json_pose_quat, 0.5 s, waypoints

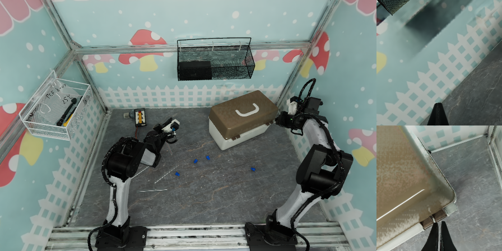R 479 -428 182, 68 17 -71, -12 -93 -34, 0. L 520 121 145, 93 -36 8, -22 -71 -66, 0. Camera -108 29 884, 62 0 -78, -1 -100 -1
{"right": {"position": [0.479, -0.428, 0.182], "rotation": [0.139, -0.917, 0.118, -0.355], "gripper": 0.000}, "left": {"position": [0.520, 0.121, 0.145], "rotation": [0.130, -0.579, 0.356, -0.722], "gripper": 0.000}}

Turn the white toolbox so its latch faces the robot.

{"right": {"position": [0.480, -0.426, 0.185], "rotation": [0.152, -0.916, 0.120, -0.350]}, "left": {"position": [0.570, 0.006, 0.120], "rotation": [0.129, -0.343, 0.602, -0.710]}}
